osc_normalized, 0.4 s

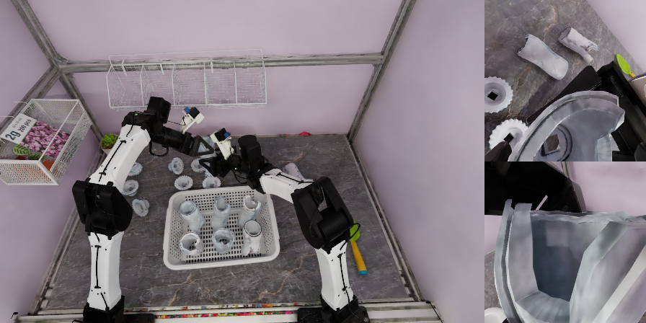R 471 57 200, 44 87 -23, 84 -49 -22, 59. L 474 65 239, 11 -81 -58, -68 -48 55, 88. Camera -116 -50 876, 64 -1 -77, -3 -100 -1

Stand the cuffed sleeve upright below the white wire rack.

[-0.001, 0.000, -0.002, 0.000, 0.000, 0.000, 0.56, -0.001, -0.003, -0.006, 0.008, 0.002, -0.002, -0.90]
